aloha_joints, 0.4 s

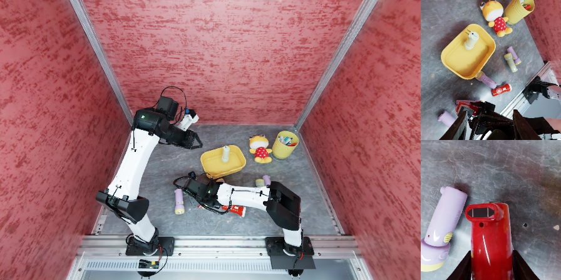R joints 68 114 80 -31 13 37, 208 113 62, 37 29 -88, 50 -86 -8, 39. L joints -18 98 123 -88 31 1, 308 109 347, 21 -61 -76, -50 -74 45, 47. Camera -114 61 901, 63 -2 -78, 0 -100 2
[-0.307, 1.713, 2.150, -1.530, 0.548, 0.012, 0.52, 1.188, 1.984, 1.401, -0.548, 0.221, 0.641, 0.44]

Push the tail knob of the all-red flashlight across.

[-0.307, 1.713, 2.150, -1.530, 0.548, 0.012, 0.53, 1.036, 1.687, 0.993, 0.006, 0.107, 0.296, 0.00]
